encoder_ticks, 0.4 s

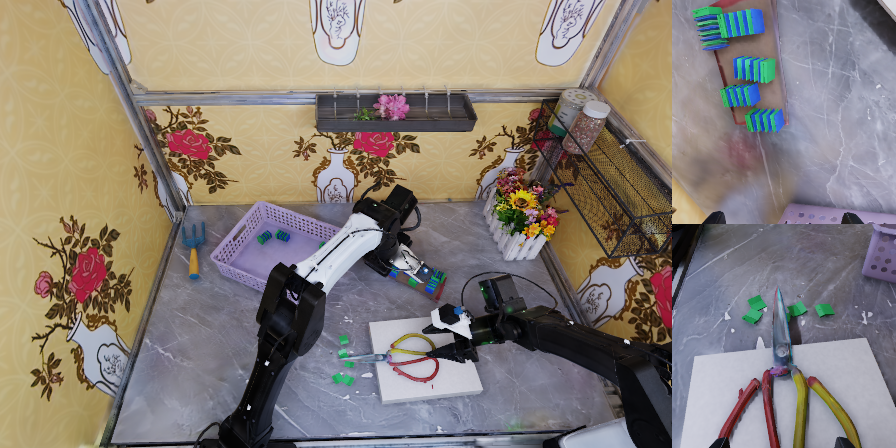R joints 20 85 40 -17 -57 -56, 226 -77 115, -3 87 -50, 100 2 -2, 50. L joints -35 125 120 -63 3 93, 412 4 161, 28 -23 -93, -72 59 -36, 57. Camera -147 113 910, 67 3 -74, 4 -100 0
2280,3013,2501,1855,1402,1415,50,1649,3473,3410,1327,2078,3110,57

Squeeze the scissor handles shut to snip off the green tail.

2280,3013,2501,1855,1402,1415,50,1655,3445,3406,1324,2081,3121,57
